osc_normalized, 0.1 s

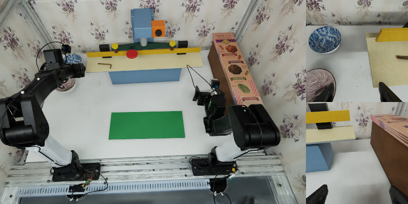R 357 -314 117, 97 -9 -21, -10 -99 -4, 90. L 470 332 171, 76 -6 -65, -5 -100 4, 64. Camera -145 -25 840, 52 -2 -86, -4 -100 0

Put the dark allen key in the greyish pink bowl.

[0.000, 0.000, 0.000, 0.000, 0.000, 0.000, -1.00, 0.013, -0.104, -0.015, 0.007, -0.017, -0.014, -0.64]
